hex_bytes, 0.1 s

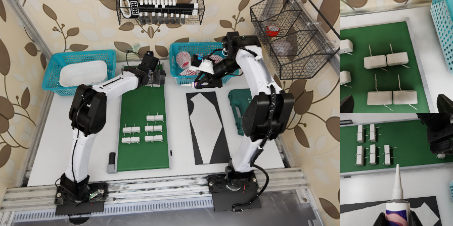R 109 607 507, -68 73 1, 3 1 100, 25. L -92 753 678, 9 72 68, 99 -3 -10, 94. Camera 851, 0 85 52, 100 0 0

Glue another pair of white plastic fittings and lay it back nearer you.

800800800800800800FFF800800800800800800000
